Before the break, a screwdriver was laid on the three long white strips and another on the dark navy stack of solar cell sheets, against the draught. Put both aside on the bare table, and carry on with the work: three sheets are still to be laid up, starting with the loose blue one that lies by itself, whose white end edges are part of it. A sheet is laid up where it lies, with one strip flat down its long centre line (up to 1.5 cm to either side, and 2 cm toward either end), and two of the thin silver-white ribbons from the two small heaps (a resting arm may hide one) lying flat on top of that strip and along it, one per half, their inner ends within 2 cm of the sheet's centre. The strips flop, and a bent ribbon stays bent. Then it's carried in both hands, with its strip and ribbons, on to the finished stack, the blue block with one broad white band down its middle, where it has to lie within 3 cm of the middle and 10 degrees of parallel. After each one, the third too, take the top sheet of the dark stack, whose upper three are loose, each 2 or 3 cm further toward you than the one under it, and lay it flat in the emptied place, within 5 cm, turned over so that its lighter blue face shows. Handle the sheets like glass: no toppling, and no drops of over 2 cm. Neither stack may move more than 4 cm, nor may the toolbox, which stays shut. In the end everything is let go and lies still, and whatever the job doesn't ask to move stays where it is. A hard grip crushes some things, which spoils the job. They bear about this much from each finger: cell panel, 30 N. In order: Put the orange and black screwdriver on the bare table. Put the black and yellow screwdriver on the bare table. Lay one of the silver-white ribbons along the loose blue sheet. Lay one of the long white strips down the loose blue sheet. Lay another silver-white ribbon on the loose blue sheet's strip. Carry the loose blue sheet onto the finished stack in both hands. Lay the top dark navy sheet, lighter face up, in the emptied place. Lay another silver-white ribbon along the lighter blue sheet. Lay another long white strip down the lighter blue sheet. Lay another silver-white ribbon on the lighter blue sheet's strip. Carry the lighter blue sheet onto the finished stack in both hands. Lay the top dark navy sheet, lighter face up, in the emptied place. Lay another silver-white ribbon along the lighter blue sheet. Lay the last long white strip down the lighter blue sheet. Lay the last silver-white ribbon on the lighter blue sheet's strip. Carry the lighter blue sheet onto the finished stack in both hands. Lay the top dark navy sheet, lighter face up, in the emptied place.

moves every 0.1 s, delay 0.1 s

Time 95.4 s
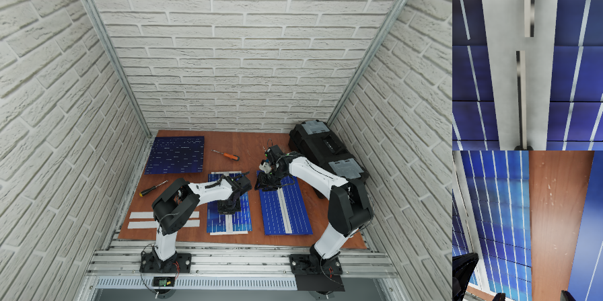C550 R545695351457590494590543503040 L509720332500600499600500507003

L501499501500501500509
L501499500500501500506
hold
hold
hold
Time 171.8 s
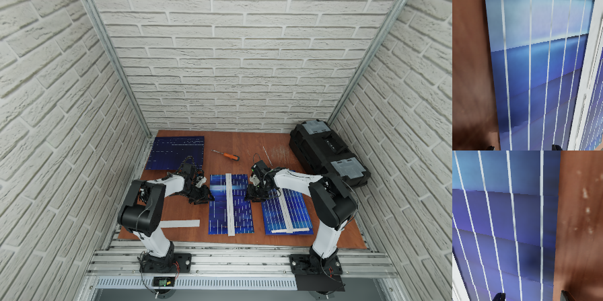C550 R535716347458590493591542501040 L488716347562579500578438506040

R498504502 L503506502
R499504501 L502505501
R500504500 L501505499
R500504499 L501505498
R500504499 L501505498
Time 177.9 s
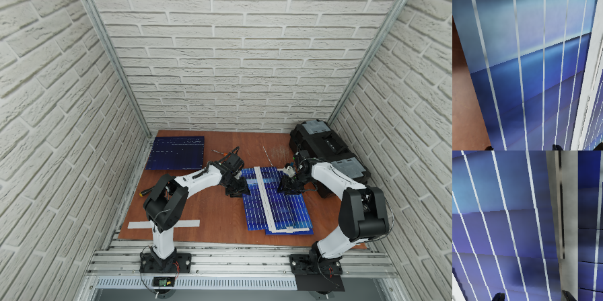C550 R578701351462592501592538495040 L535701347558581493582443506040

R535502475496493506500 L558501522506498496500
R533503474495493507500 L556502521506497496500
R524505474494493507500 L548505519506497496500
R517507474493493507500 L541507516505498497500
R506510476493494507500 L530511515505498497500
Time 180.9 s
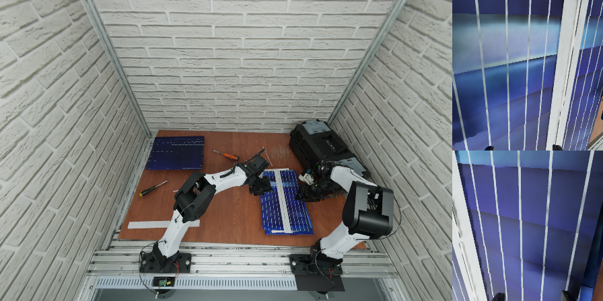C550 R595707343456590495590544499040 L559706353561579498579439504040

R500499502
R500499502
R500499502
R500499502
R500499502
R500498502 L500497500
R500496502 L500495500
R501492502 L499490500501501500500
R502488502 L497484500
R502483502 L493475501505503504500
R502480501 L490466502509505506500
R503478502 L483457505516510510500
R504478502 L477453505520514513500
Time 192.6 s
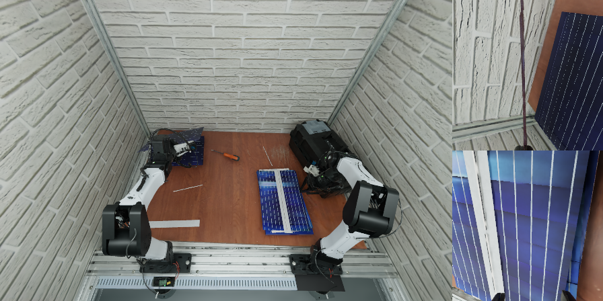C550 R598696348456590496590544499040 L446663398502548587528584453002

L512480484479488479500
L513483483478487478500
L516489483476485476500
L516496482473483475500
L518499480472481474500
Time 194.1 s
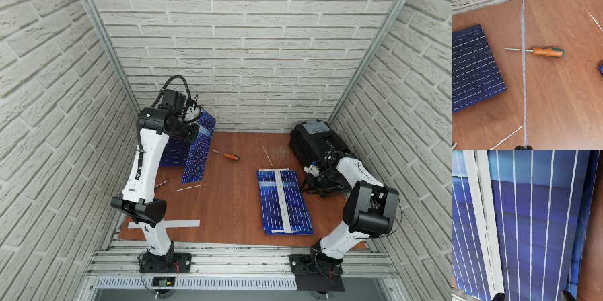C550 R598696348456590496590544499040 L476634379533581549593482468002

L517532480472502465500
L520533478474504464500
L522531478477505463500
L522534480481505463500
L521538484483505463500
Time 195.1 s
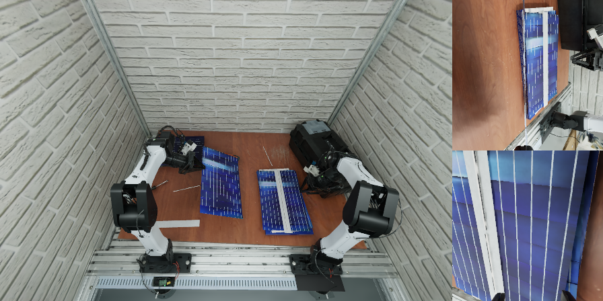C550 R598696348456590496590544499040 L484672364587550505550413498002

L510557497492503476500
L507551497494502481500
L504545497497501485500
L503538498499500489500
L502535498499500492500
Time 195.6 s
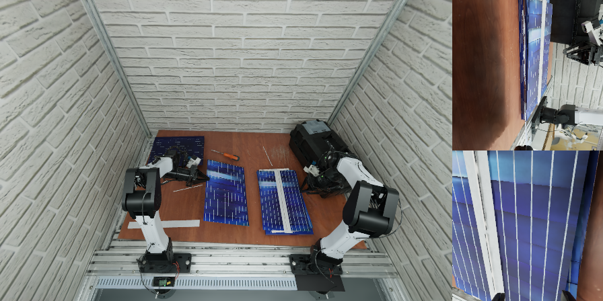C550 R598696348456590496590544499040 L486693363594534500534406503002

L501532497498500493500
L501530496497500494500
L500529494496499494500
L499527493495499495500
L498523493495499495500
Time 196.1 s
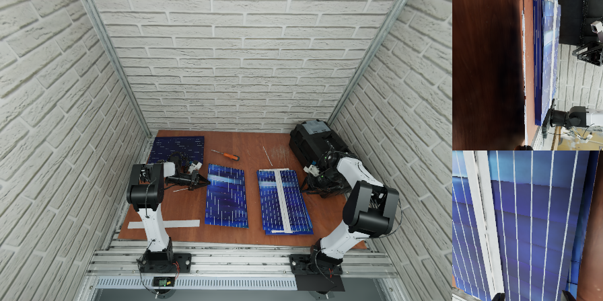C550 R598696348456590496590544499040 L486702364595531500531405501002

L497523493495500496500
L497520492496500497500
L497519492496500498500
L498515492496500499500
L498514492496500500500
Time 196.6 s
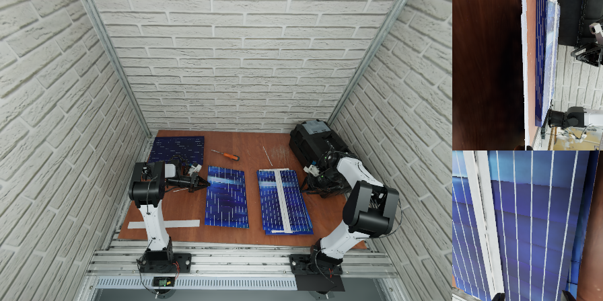C550 R598696348456590496590544499040 L486705364596529501529404502002

L498514491496500500500
L498514491496500500500
L498514491496500500500
L498514491495500500500
L498512492496500500500
L499509493496501500500
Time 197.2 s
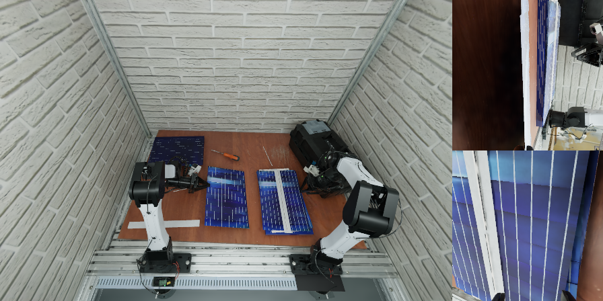C550 R598696348456590496590544499040 L485707363596528501528404503003

L500505495
L500503497
L500501498
hold
hold
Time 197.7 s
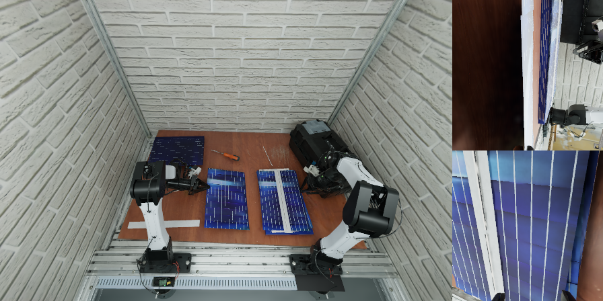C550 R598696348456590496590544499040 L485708362596527500527404503003

hold
hold
hold
hold
hold
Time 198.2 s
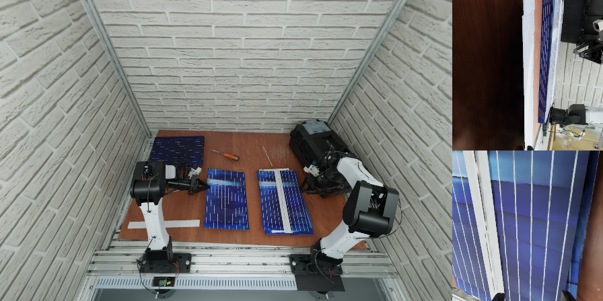C550 R598696348456590496590544499040 L485708362596528500528404504003

L501501500499499500539
L501501500499499500539
L502500501501499499522
L502499501502500498500
L503499501503500498500
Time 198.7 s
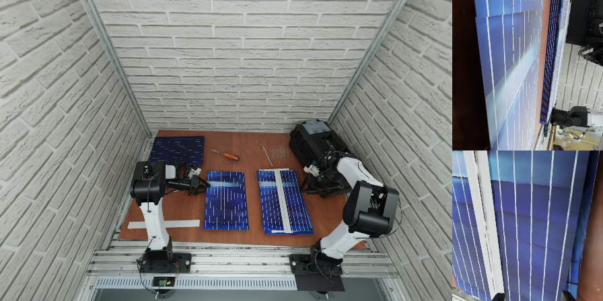C550 R598696348456590496590544499040 L485710362595530499530405507041

L503500501503500498500
L503501501503500499500
L504502500503500500500
L504504500502500503500
L504504500503501505500
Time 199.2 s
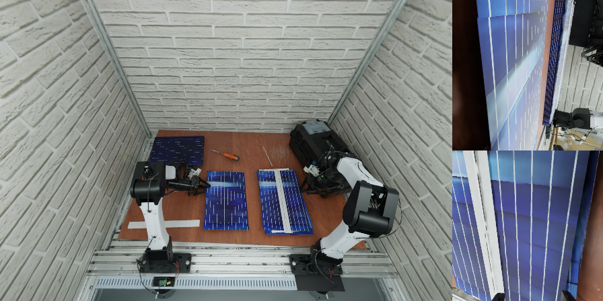C550 R598696348456590496590544499040 L485712362594533500533406508041

R498500503500500499500 L501502501503501507500
R497500506501500499500 L499500502504500508500
R493499517503499497500 L495499502504500510500
R490499527505499495500 L492499502505501512500
R484498541507498493500 L489499501504501512500
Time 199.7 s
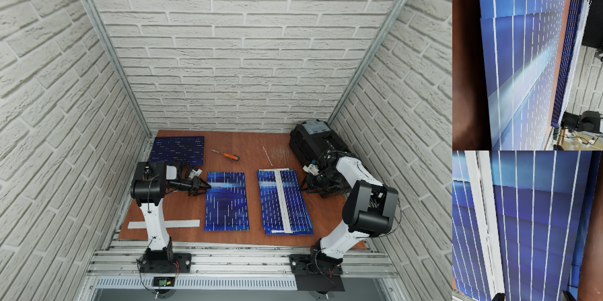C550 R596695351457590497590543502040 L485714362591540499540409508041

R483499549509499491500 L487499501504501512500
R482499555510500490500 L488495501504501514500
R483500557511501489500 L487491502504501515500
R484500559511501489500 L488484502505502516500
R484501559511502488500 L490478502505502516500
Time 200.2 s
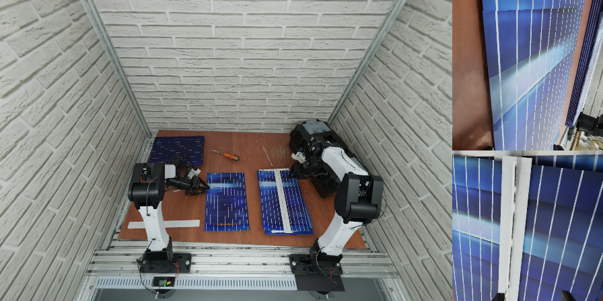C550 R587694371465593506593534512040 L481714361584554497554416509041

R485503558511502488500 L488473496508508517500
R485506556512502488500 L484471490511513517500
R486510555512501488500 L476477478515524518500
R487512555513501488500 L469484467518533518500
R487513556513501488500 L462490459520540518500
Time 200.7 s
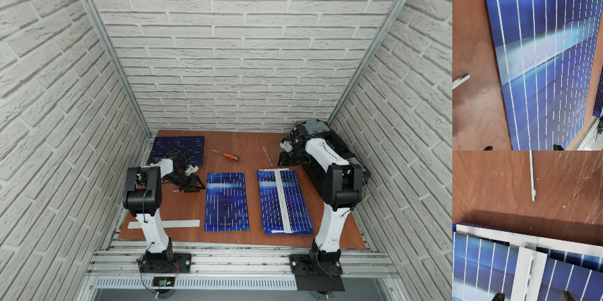C550 R579697391476596516596521518040 L474709356569572490572431490041

R487513556514501488500 L456492456522545518500
R487513555514501489500 L453493455523548519500
R487513553513501490500 L453495451523550519500
R489514548512502491500 L453497450522551519500
R492516544510502492500 L452498453521551519500
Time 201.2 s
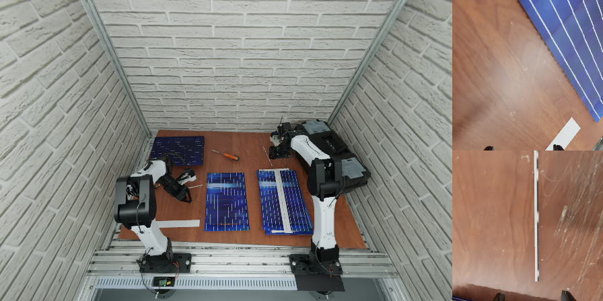C550 R572704410485595527597508524040 L457709339541589481566457439041

R495517534507502494500 L452498456521551520500
R498516529506503496500 L452499458521551520500
R500512521505503497500 L456503463520548519500
R500507516504502497500 L460506471519544517500
R500502513504502498500 L469511483515535513500
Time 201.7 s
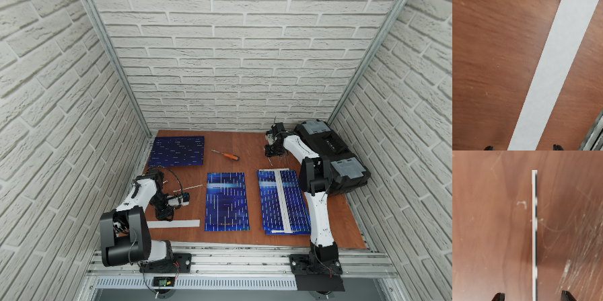C550 R571711417488595530597504524040 L439710320510599488529486405041

R499499511504502498500 L477514492512528510500
R500500508503502498500 L487513501508519506500
R500501507503502498500 L493511505507513503500
R500501507503502498500 L497505508506508502500
R500502506503502498500 L498503507506505501500
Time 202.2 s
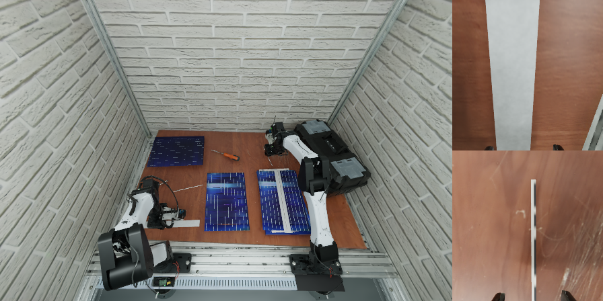C550 R571710419489594532597504524040 L433715316500600493508493401041

R500502506502502498500 L500501506505503500500
R499501504 L501501504504502500500
R500501503 L501500504504502499500
L501500503504502499500
R501497501 L501500503503502499500
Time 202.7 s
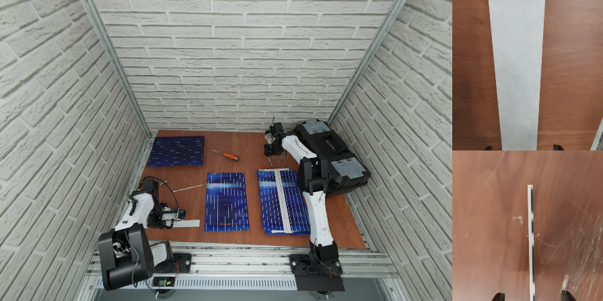C550 R571711420491594533597502522040 L433715317499600495506495400041

R500498501 L502499503
L502500502
L502500501
hold
hold
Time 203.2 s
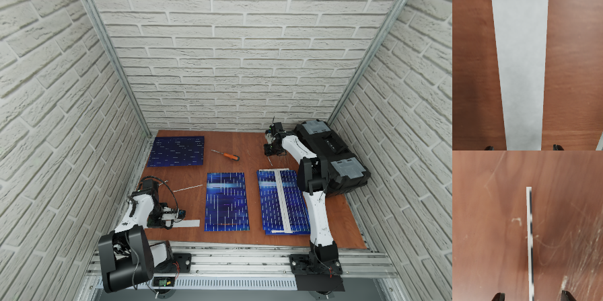C550 R571711420491594533598501522040 L433715318499600497505497400041

hold
hold
hold
R500501501501500501480 L500502500
R500503501500500500480 L500504500
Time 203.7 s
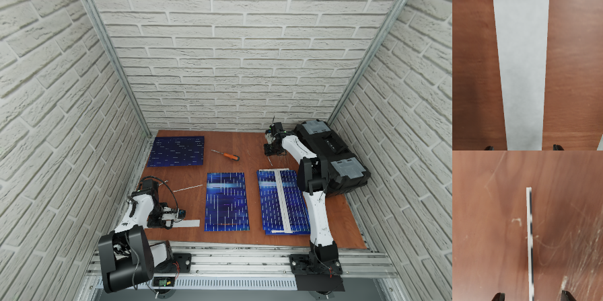C550 R571711420491594534598501522032 L433715318500600497505497400041

R500508502500500500489 L500508500
R500513501 L500512501
R500518502 L500515501
R501522500 L499516502
R501523499 L499514503
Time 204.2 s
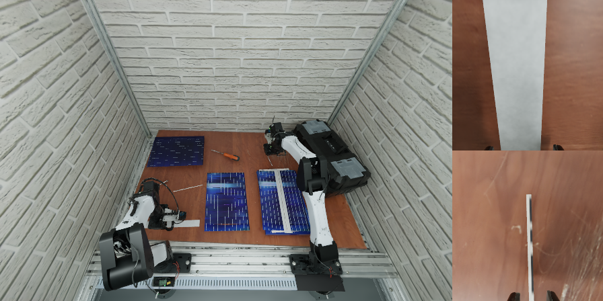C550 R570713422491593535598501522021 L433719317500600496505496400041

R501523497 L499512504
R501521496 L499509504
R502519495 L499507503
R502516494 L499506502
R502515494 L500506501
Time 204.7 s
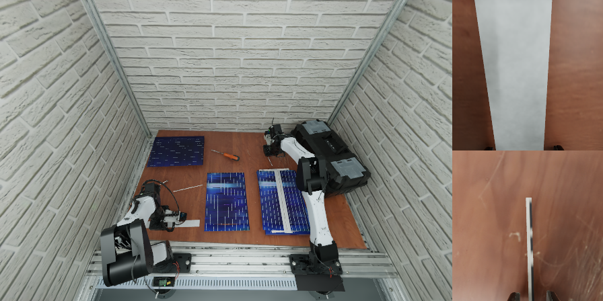C550 R570715423491593536598501522021 L433721317500600497505497400041

R502514494 L500506501
R502513494 L500506501
R502513494 L500506501
R501512494 L500506501
R501509496 L500506501
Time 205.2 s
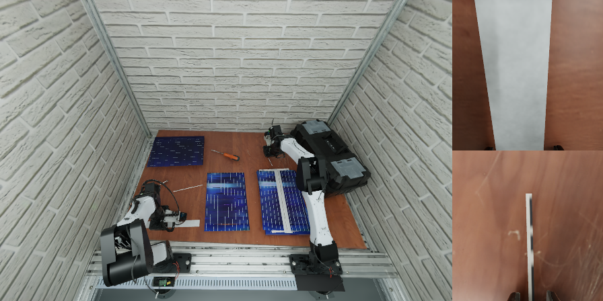C550 R570717422491593535598501522021 L433721317500600497505497400041

R501506497 L500506501
R501506496 L500506501
R500506496 L500506501
R500506496498500500479 L500506501500500500484
R501506496498500500479 L500506501500500500484
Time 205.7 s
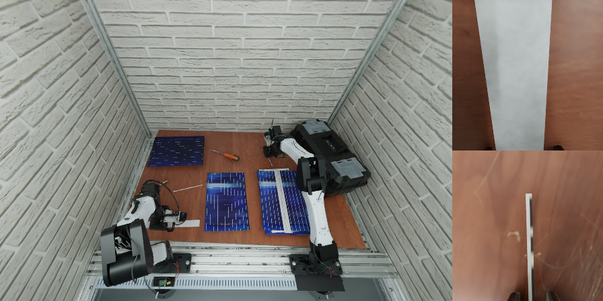C550 R570717422490593536597502522007 L433721318500600498505498400035

R502506495498500499493 L499506500499500500490
R502506495 L500506499
R501505494 L500504499
R502503494 L500503499
R502499494 L499498499499500500507
R502494494 L500493499
R502485494 L500483499
R502475493 L500473500
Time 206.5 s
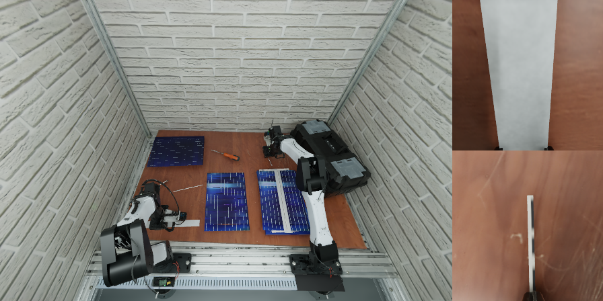C550 R570717422490593536597502522003 L433721317500600497505497400029

R502462494 L499465502
R502451496 L500464500
R501443500 L501472496497500500500
R501440501504500500498 L502479493496500500500
R501448500504500500498 L501488493496500500500
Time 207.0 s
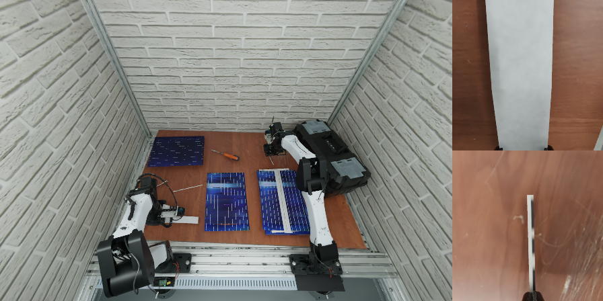C550 R570708420491595531597502522003 L433710319500600499505499400029

R501454500504500500498 L501492496
R501465499503500500498 L500494498
R501469501504500500498 L499494501
R501472503505500501498 L499494502
R500473504505500501498 L499494502
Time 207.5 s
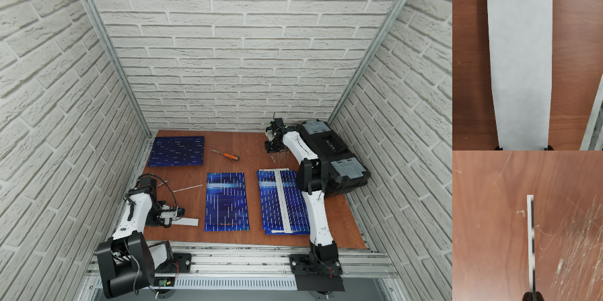C550 R570705418491595529597502522003 L433709318501600497505497400029

R499473505506500501498 L499495502
R499473505506500501498 L499497500
R499474505506500501498
R500475505506500501498
R500478504505500501498
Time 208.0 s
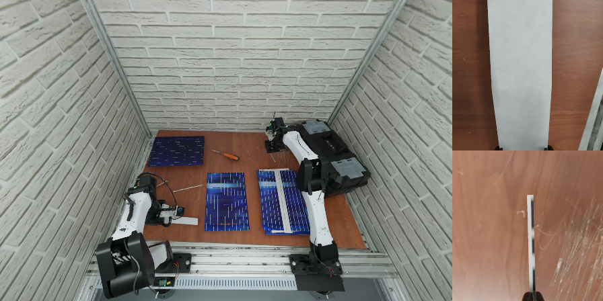C550 R570703419491595531597502522003 L433708318500600497505497400029

R500483503504500500498
R500492501
hold
R501506499
R501507499
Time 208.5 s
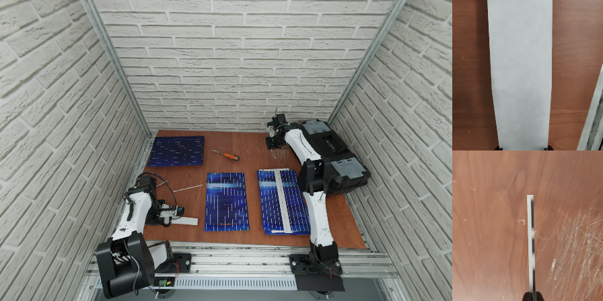C550 R570697420490593535597502522003 L433708318500600497505497400029

R500507499
R500507499
R500507499
R500506499
R500506499
R500505499
R500504500
hold
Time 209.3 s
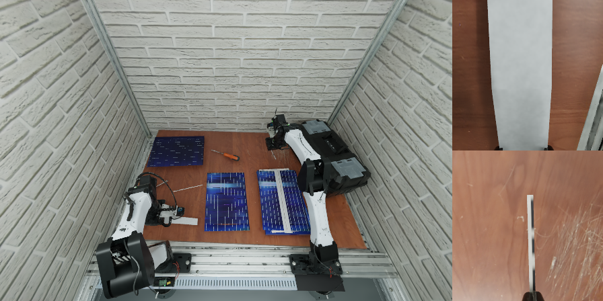C550 R571698419491594534598501522003 L433708318500600497505497400029

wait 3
R498499500 L504499503500496500500
R496498499 L508497504500492500500
R492494495500502500498 L522494510500481500500
R489491492 L533493514499472499500
R484489487500504501498 L546494518499462499500
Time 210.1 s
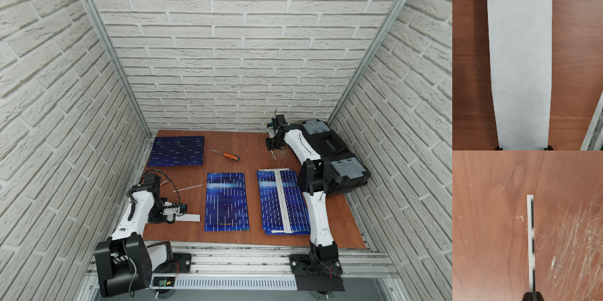C550 R570698419492594534598501521003 L439706322499600499514499401028

R482486484500504501498 L551496520498454499500
R482483481500505501498 L558499523498447499500
R482479483502506501498 L561500527499443499500
R482481482503506501498 L566501531500440500500
R481484481503507501498 L570501534502438500500
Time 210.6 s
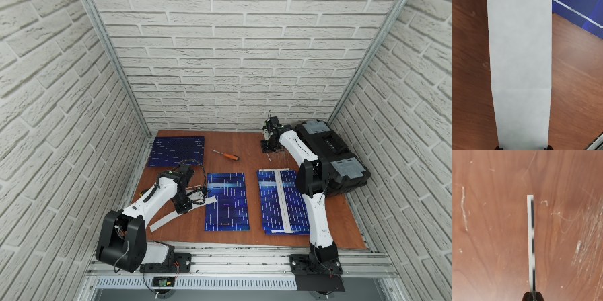C550 R562697413493595532598501518003 L464704331499600496559497419028

R481487481503507501498 L572501537502436499500
R481488482503507501498 L572501537502436499500
R481488482503507501498 L568503535501439499500
R482488482503508501498 L565506531500443499500
R482488481503508501498 L550513522499454500500
